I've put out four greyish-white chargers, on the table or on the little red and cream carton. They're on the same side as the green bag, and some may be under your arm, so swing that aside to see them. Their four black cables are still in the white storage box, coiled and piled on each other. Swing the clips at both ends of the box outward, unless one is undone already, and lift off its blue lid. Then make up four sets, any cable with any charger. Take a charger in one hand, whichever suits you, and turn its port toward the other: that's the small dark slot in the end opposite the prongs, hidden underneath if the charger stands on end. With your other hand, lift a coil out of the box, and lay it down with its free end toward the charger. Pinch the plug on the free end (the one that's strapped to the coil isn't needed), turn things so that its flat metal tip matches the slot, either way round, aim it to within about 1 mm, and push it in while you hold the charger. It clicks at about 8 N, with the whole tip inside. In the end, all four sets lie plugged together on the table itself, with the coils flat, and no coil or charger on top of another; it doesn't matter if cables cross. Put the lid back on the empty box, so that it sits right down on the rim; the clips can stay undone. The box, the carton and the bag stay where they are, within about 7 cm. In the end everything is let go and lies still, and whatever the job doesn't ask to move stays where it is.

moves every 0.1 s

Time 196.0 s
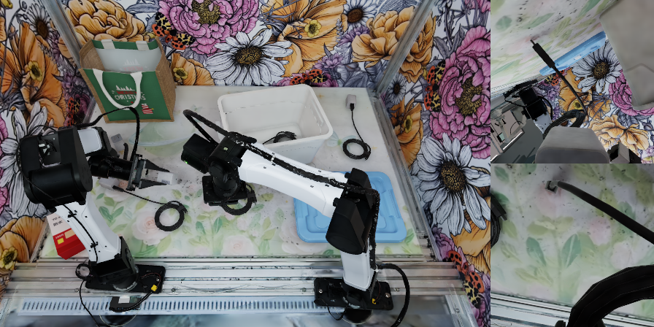C557 R488680330490599510598508516016 L446684351594535500519449584035

R513529491496499493490
R513527491497499495490
R515529490498499497490
R521536487497499496490
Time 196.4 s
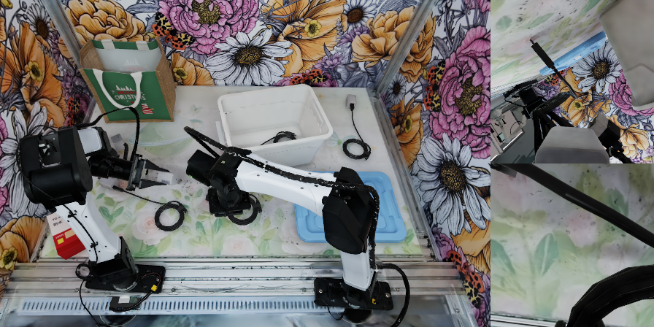C557 R493693328498600505599501516016 L446684351594535500519449584035

R515520490
R511512493
R510509494502499503490
R514513492
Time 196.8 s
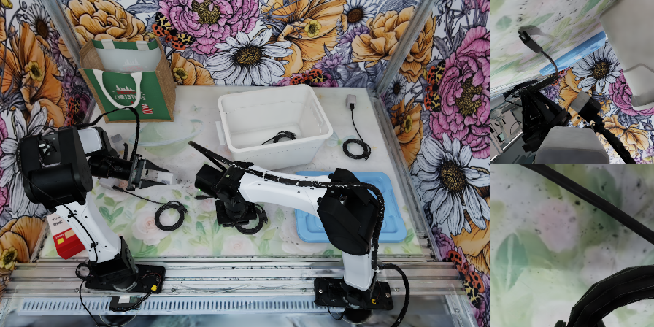C557 R497703325499600504599500516016 L446684351594535500519449584035

R513512492500499500490
R510508494
R507500496
R507499496
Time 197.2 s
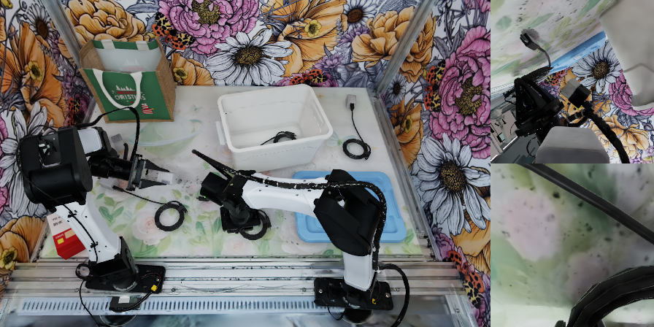C557 R499708324500600504599500516016 L446684351594535500519449584035

R506498496
R507499495499499499490
R507499495
R507500495
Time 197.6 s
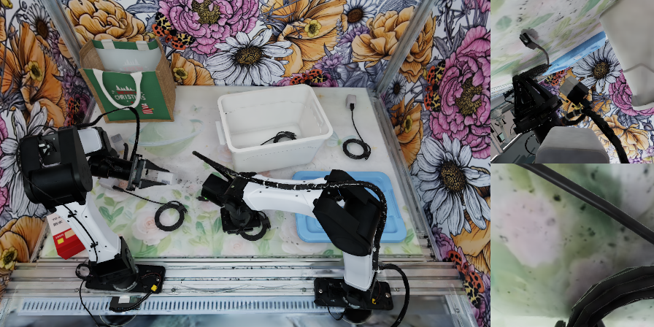C557 R499710324498600505599501516016 L446684351594535500519449584035

R509503495
R510504494
R509501494
R508499494
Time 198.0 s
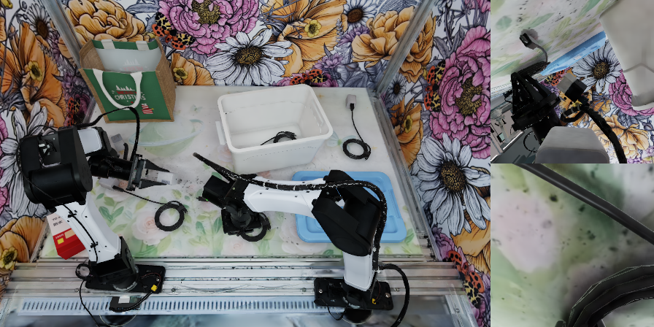C557 R499711324498600505599501516016 L446684351594535500519449584035

R508498495498499498490
R509498494498499497490
R509498494498499497490
R509497494498499497490
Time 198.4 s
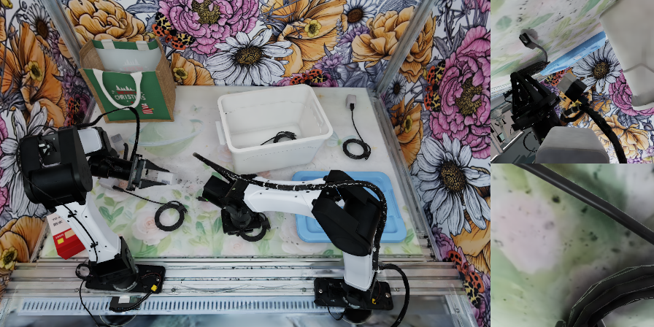C557 R499712324498600505599502516016 L446684351594535500519449584035

R509497494498499497490
R508497495499499497490
R505497497
R503496499
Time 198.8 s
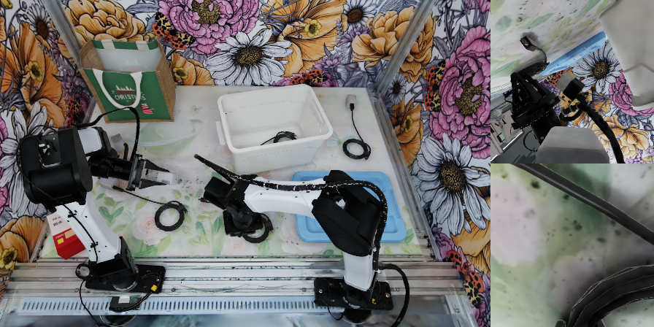C557 R501712323500600503599499516016 L446684351594535500519449584035

R501496500
R500497501
hold
hold
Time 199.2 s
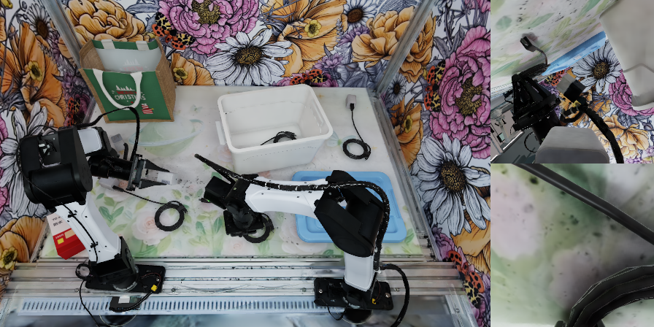C557 R502711322500600503599499517016 L446684351594535500519449584035

hold
R499500501500500500519
R499500501500500500519
R499500501500500500516
hold
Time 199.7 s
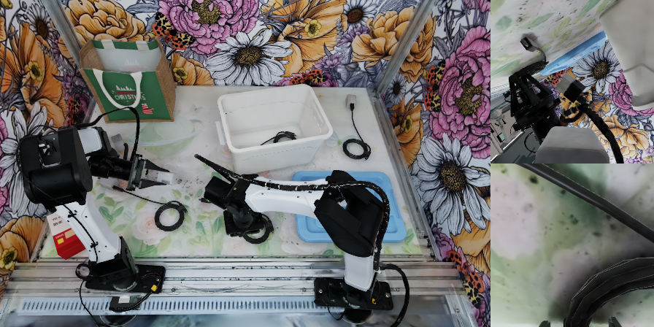C557 R502711322500600503599499517034 L446684351594535500519449584034

hold
hold
R499492501
R499483501
R498477502
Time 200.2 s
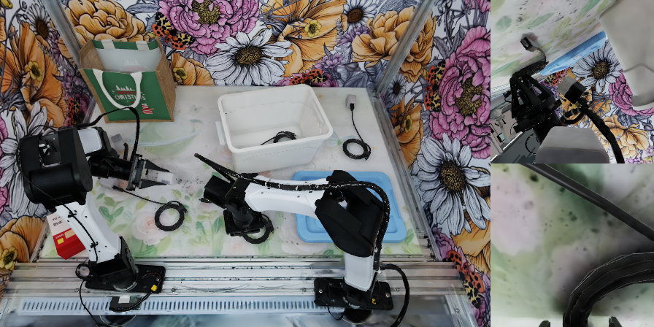C557 R502709322501600503599498517034 L446684351594535500519449584034

R498473503
R496477505502494505500
R495484507502488508500
R493490511502482511500
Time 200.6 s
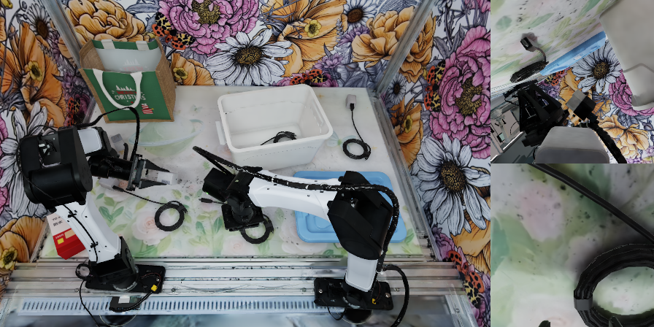C557 R500702324496600505597503524034 L446684351594535500519449584034

R490495514502479513500
R487499514502476514500
R484500513503475515500
R482497513505474516500
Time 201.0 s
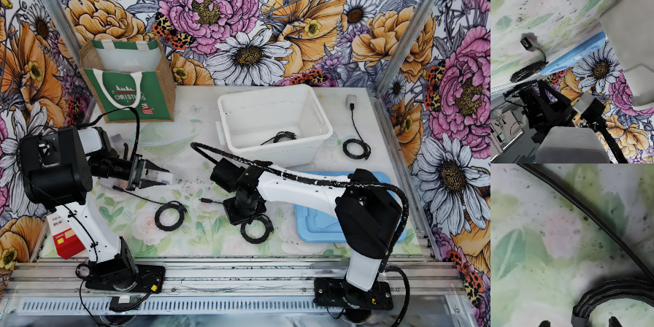C557 R499702329485599505590511543034 L446684351594535500519449584034

R480493514507474517500
R479492515508475517500
R479492515510475517500
R480493515510475517500
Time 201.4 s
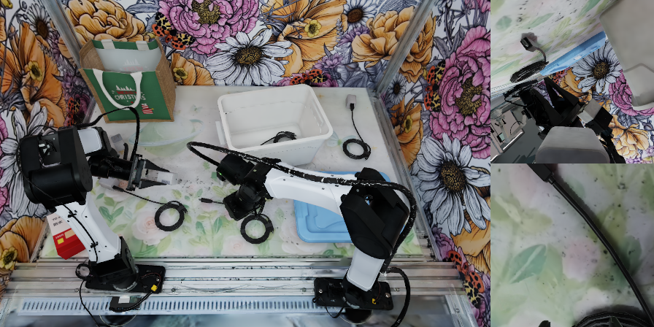C557 R496700333472596507576518563034 L446684351594535500519449584034

R480493514511474517500
R479492515512475517500
R478491515513475517500
R478490514515476516500
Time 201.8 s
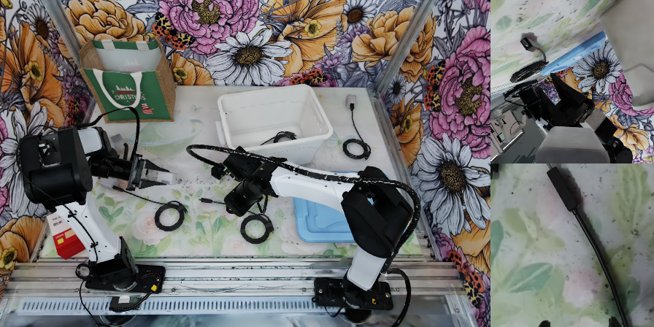C557 R492700337460591508558518580034 L446684351594535500519449584034

R478490514516476516500
R479490514517477515500
R481489513516479515500
R482489512514482514500
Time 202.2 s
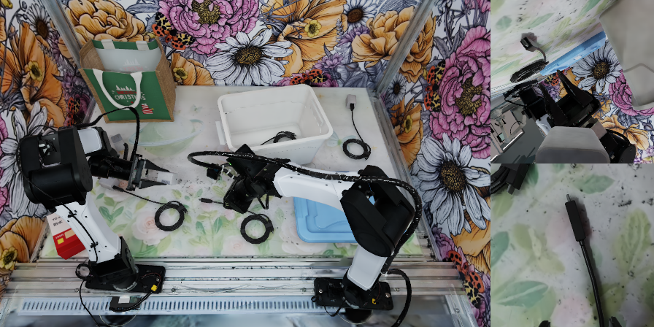C557 R489699341450586511539511591034 L446684351594535500519449584034

R484491509512484513500
R484493508511486512500
R485496507510486511500
R486498507509487511500
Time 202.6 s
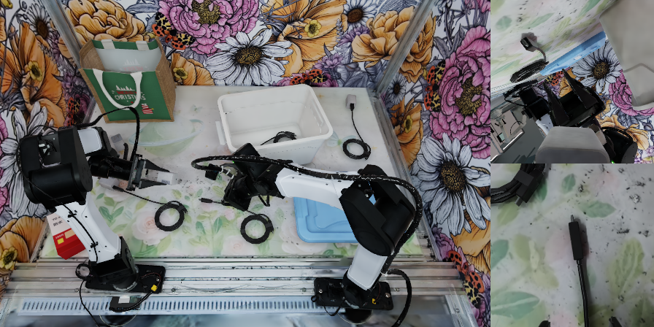C557 R487698344442581513527504596034 L446684351594535500519449584034

R488499505506490509500
R490501503503493507500
R492502500501495505500
R493503499500497505500
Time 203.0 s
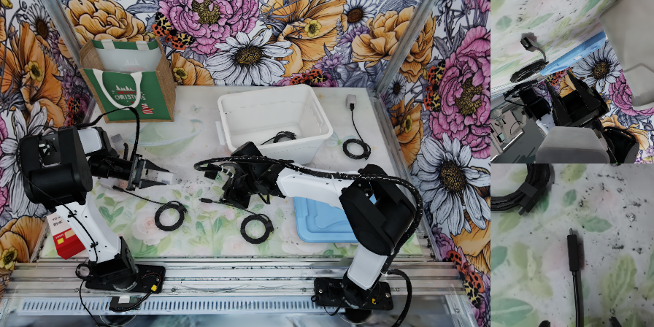C557 R486697345439578514522500597034 L446684351594535500519449584034

R494504499499497504500
R494504499499498504500
R496504499499498503500
R498505499
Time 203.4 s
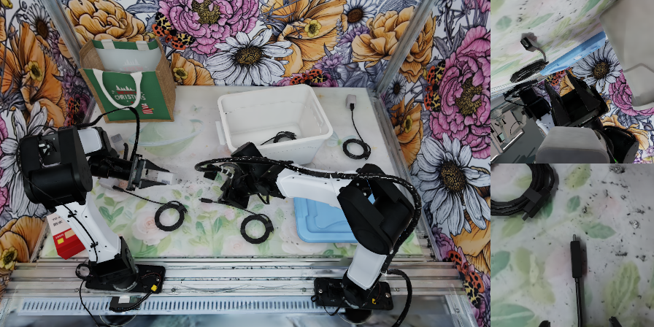C557 R484698345436576512520501598034 L446684351594535500519449584034

R499503500
hold
hold
hold
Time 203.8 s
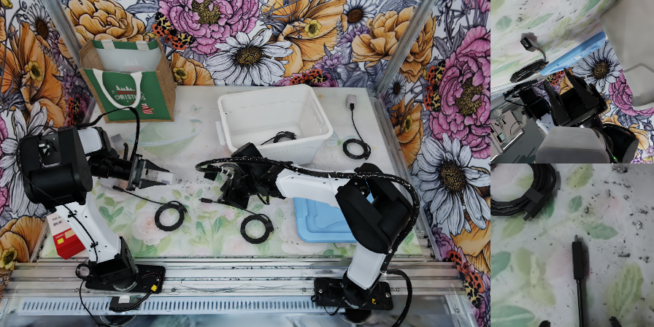C557 R484698345436576512520502598034 L446684351594535500519449584034

hold
R489494502501499507506
R479489504503497515506
R470497506504496522500
R467507506504496525500
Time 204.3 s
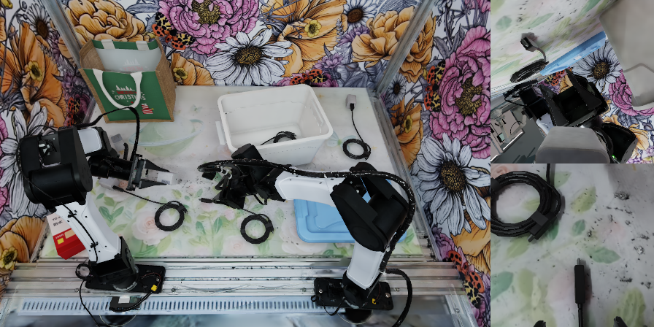C557 R479699345426567511516502599039 L446684351594535500519449584034

R474506506503498519500
R481505506503499514500
R484499507504500511500
R488504505503500508500
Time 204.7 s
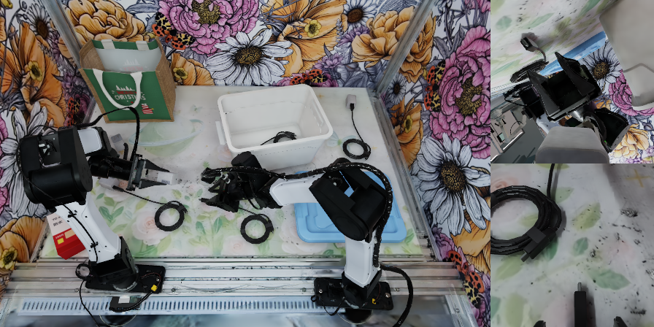C557 R474704346419557511514502599039 L446684351594535500519449584034

R492511502501500505500
R495510500500500503500
R495507500
R495505500
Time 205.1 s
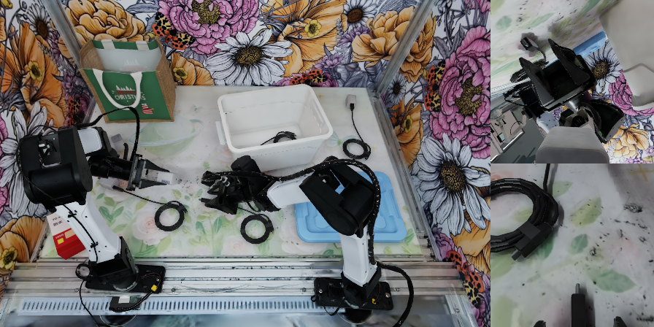C557 R473708347418556511514501599039 L446684351594535500519449584034

R496506499
R497508498
R497508498
R497508498
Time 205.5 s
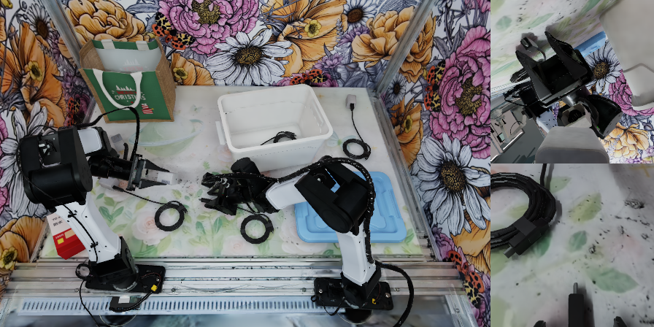C557 R473710347417555511514501599039 L446684351594535500519449584034

R497505499
R498502498
R499502498
R499503498
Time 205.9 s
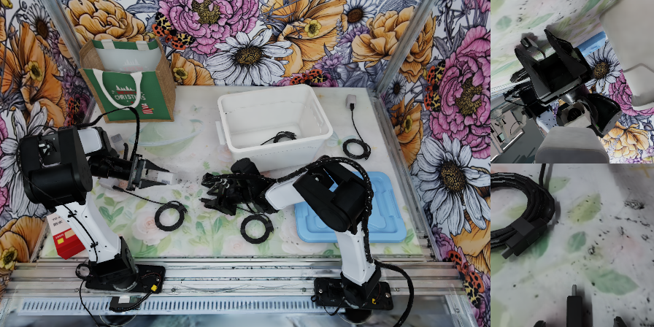C557 R472711347417554511514500599039 L446684351594535500519449584034

R499502498
R499502498
R500502498
R500502498
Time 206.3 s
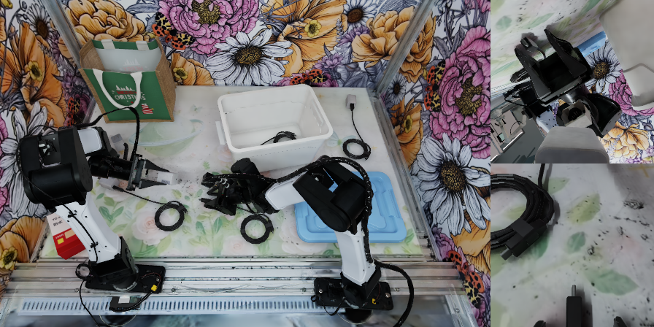C557 R472711348417554511514501599039 L446684351594535500519449584034

R500502498
R500502498
R500502499
R500502499
R501502500
R501502500
R501502500
R501502500
R501502500
R501502500
R501502500
R501502500
R501502500
R501502500
R501502500
R501502500
R501502500
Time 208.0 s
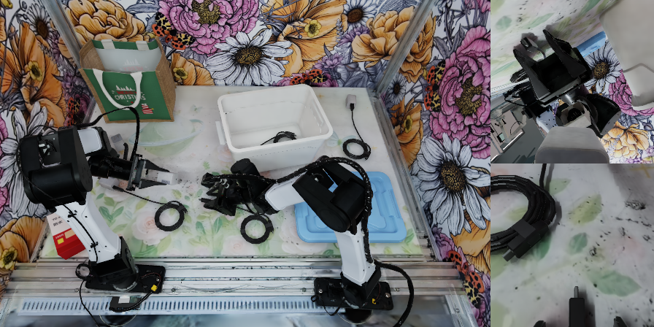C557 R472711347417554511515502599039 L446684351594535500519449584034

R501502500500501499460
R501502500500500499460
R501502498499500500483
R501502499499500500492
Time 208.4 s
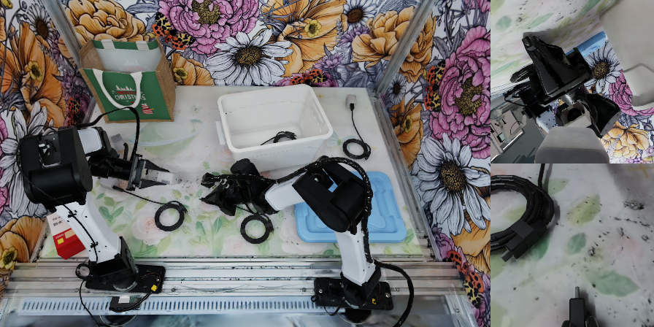C557 R472711347417554512515501599008 L446684351594535500519449584034

R501502499499500500492
R501502499499500500492
R501502499
R501502499
hold
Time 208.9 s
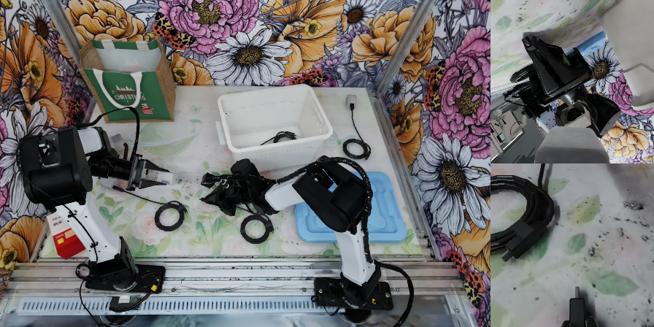C557 R472711347417554512515501599008 L446684351594535500519449584034

hold
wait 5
R501491496494501500492 L502500497499500501490
R501480494488501501492 L504499494
R500473490482502502492 L505499490498499502490
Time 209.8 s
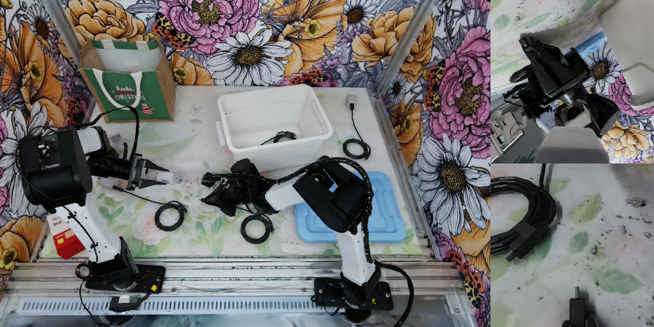C557 R472711346417555509516507598008 L446683351593536501519449584034

R499467488478503503492 L507500487497499502490
R497462489476504505492 L508502485496500502490
R494456492477504508492 L508504486496500502490
R492450494478504510492 L508505486496500502490
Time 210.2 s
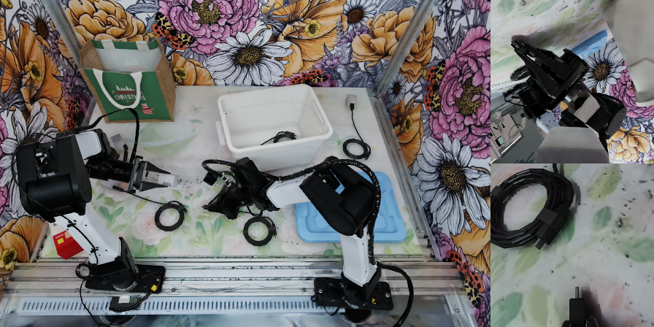C557 R475710340420559497522534591008 L448682347593537501519450585034

R490444496479505512492 L508505486496500502490
R488439498481505513492 L508504486496501502490
R486435499482505514492 L508504486496501502490
R486434500482504515492 L507504486496500503490
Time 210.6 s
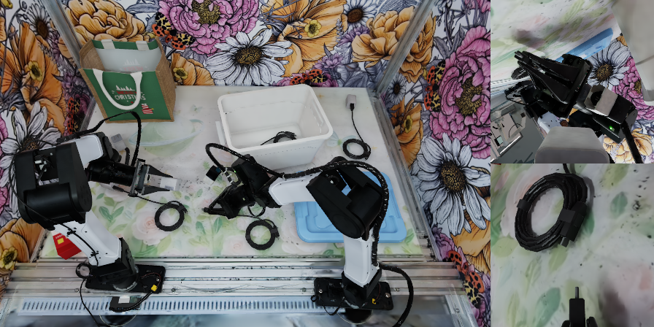C557 R475705336418556488528557577008 L450681344592538501519452586034

R487434499482504515492 L507505485496500503490
R487435499482504515492 L507505486496500503490
R488434498482504515492 L508505486496500502490
R488440501490503514492 L506506490496500502490
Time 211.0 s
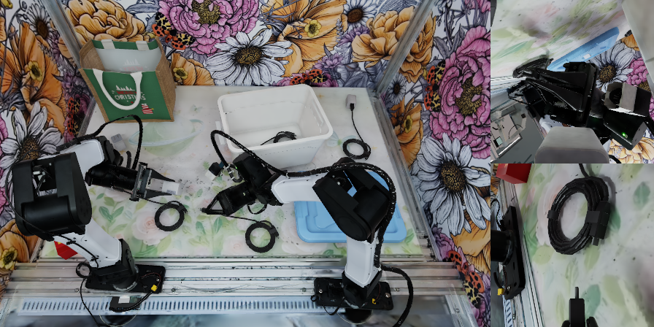C557 R475699333416550480531576557008 L452681340592540500520454587034

R489441502492502514492 L505506490496500502490
R489443502493502513492 L504506492497500502490
R490444502494502514492 L505506490497501502490
R490447504498501513492 L504506492497501502490
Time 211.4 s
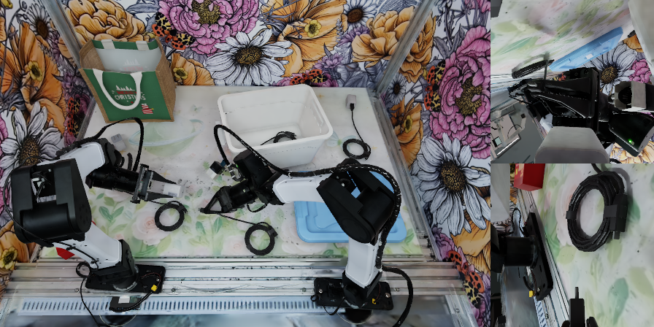C557 R474695331414545477533584543008 L453680339591541500520455587034

R491448505500501514492 L503506493
R492450504501501513492 L503507493
R492449504501501514492 L504507492
R492449503500501514492 L504506491
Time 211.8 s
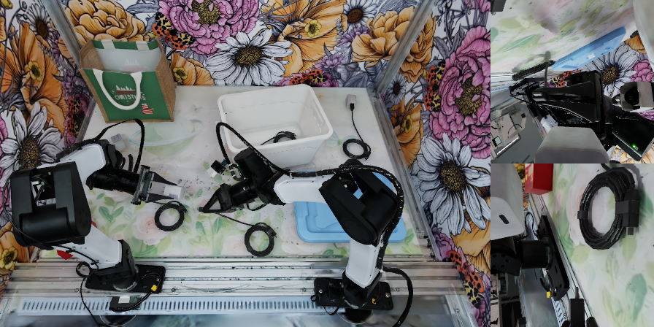C557 R474692330413542475533588533008 L454680337591542500520457588034

R492449502500501514492 L504506492
R493452504503500513492 L503506494
R493454505507499512492 L502506496
R493456506509499512492 L502506497
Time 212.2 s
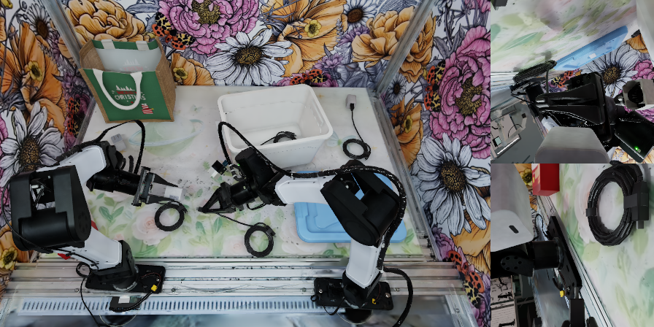C557 R474691329412539474533591526008 L454680336591542499521457588034

R493457506510499512492 L501506497
R493457506511499512492 L501505497
R493457506511498512492 L500504498
R494461506511498511492 L500502499
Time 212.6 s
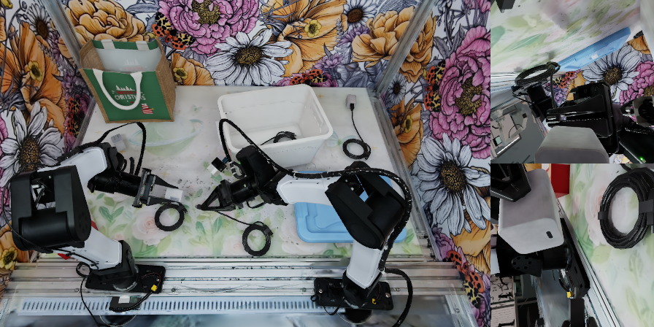C557 R473685330410536475529591529008 L455681336591542499521457588034

R495472505508499509492
R496484505506499506492
R497493504503500503493
R498498503
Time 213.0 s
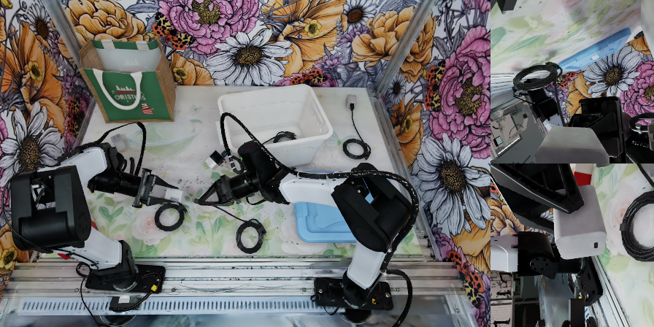C557 R472680331408531476522591534008 L455682336591542499521457588034

R499500502
R500502501
R500503501
R500503500
R500503500
R500503500
R500503500
R500503500
R500502500
R500503500
R500503500
R500502500
R500502500
R500502500
R500502500 L502497498497501500490
R500502500 L503495495495502500490
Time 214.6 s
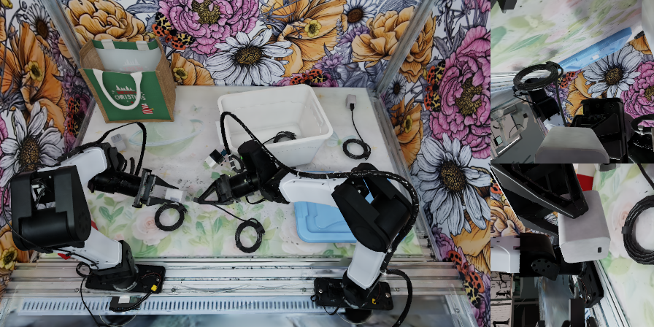C557 R472679331408531476522591535008 L455681335591542498522458588034

R500502500 L504492494494503499490
R500502500 L503490496494503499490
R500502500 L502489499496503499490
R500502500 L502489501498503499490
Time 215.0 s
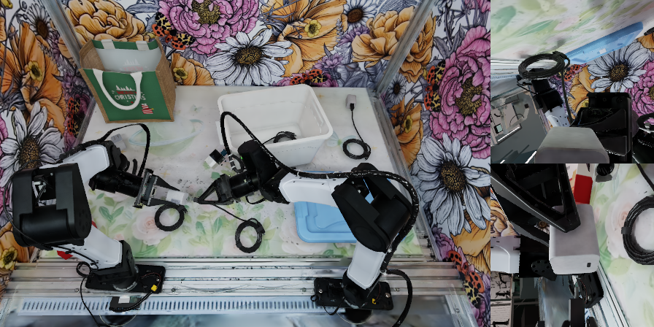C557 R472679331408531476522591535008 L456680333591541492524464590034

R500502500 L503491500
L504493500
L505495500500502500490
L505495501
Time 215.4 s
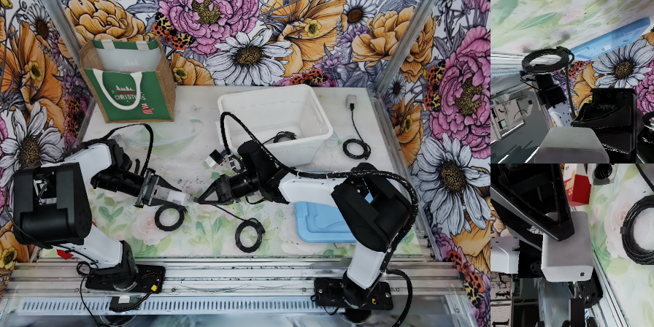C557 R472680331408531476522591534008 L458679332591541489526466590034

L505495501501502499490
L505495501
L504495503
L502495504
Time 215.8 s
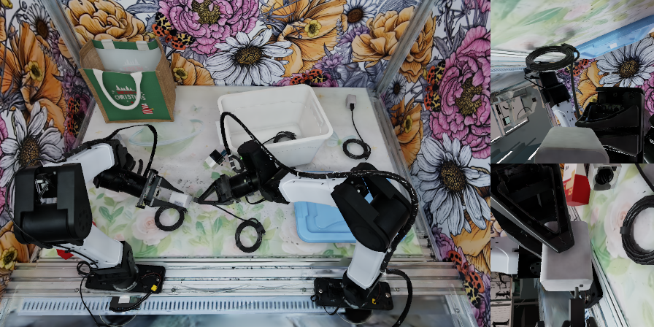C557 R472680331408531476522591534008 L459679331590541486528467590034

L501495505
L501495505503499499490
L501495505503499499490
L501495505503499499490
L501495505503499499490
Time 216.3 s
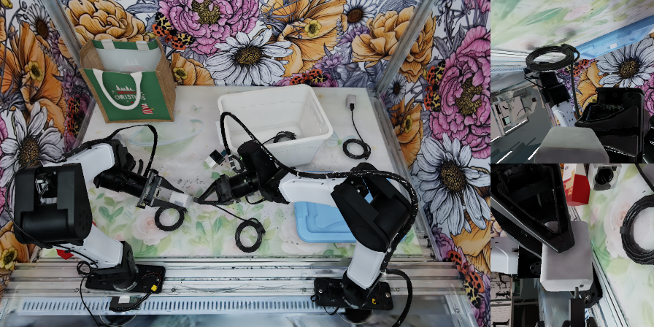C557 R472680331408531476522591534008 L459679331590541486528467590034

L501495504503499499490
L501495504
L501495503
L500497502
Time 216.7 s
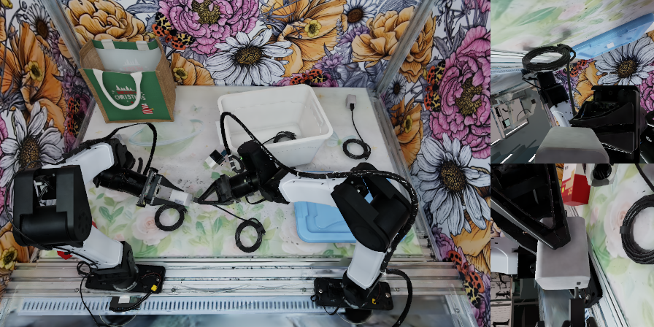C557 R472680331408531476522591534008 L459678332591541488528465589034

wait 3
L501500500
L501499500
L502499500
L502499500500501499490
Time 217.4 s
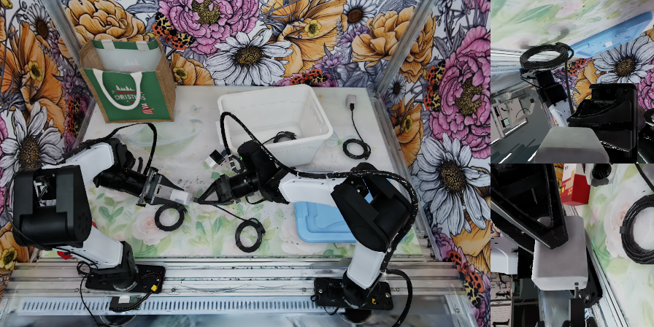C557 R472680331408531476522591534008 L459678332591540488527465590034

L502499500
L502500500
L502501499
L503501499
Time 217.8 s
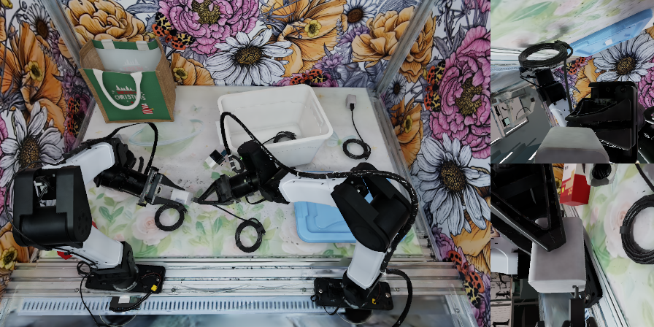C557 R472680331408531476522591534008 L460677332591540488527464589034

L503501499
L502501499
L502501499
L502501499
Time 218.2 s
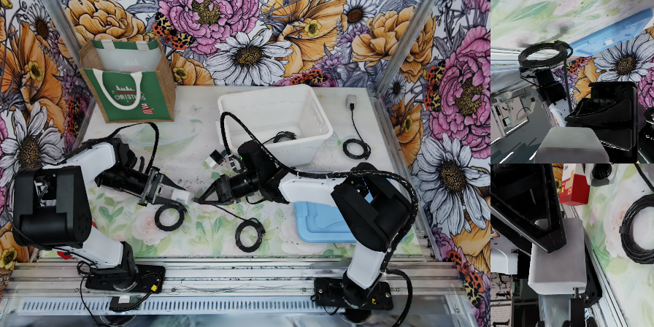C557 R472680331408531476523591534008 L460677333591540488528464589034

L501501498
L501501498
L501501498
L501501498
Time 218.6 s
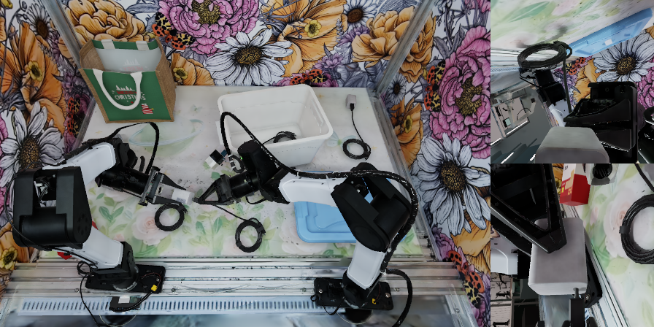C557 R472680331408531476522591534008 L461677333591540488528464589034

L500501498
L500501498
L500501498
L500501498
